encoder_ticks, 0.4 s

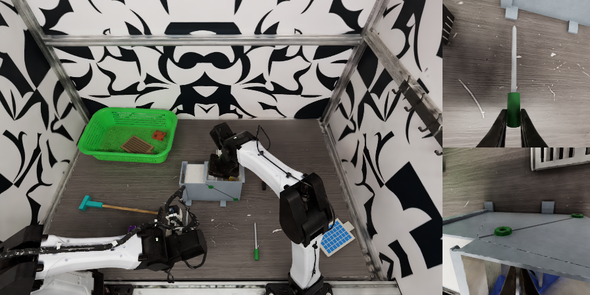R joints 31 111 95 -57 -9 36, 362 -52 126, 18 29 -94, -4 -95 -30, 3. L joints -74 82 50 -40 -26 -76, 147 51 79, 48 -11 -87, 7 -98 17, 13. Camera -108 -57 884, 62 -1 -79, -1 -100 1
2406,3309,3132,1405,1951,2462,3,1204,2982,2613,1595,1750,1179,13

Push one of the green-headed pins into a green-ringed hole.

2431,3338,3169,1365,2020,2475,0,1132,2982,2553,1823,1651,1105,0
